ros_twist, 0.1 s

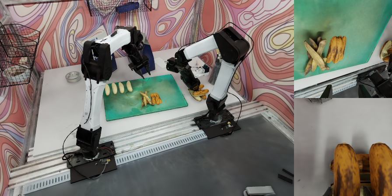R 204 -302 51, 1 -51 -86, -100 -3 0, 40. L 282 -38 151, -19 -40 -90, 8 -92 39, 35. Camera -475 210 709, 70 -23 -67, -32 -95 -1

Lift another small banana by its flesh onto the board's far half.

right_twist: {linear: {x: 0.000, y: 0.002, z: -0.004}, angular: {x: 0.00, y: 0.00, z: 0.00}}
right_gripper: {position: 0.040}
left_twist: {linear: {x: 0.000, y: 0.000, z: 0.000}, angular: {x: 0.00, y: 0.00, z: 0.00}}
left_gripper: {position: 0.035}
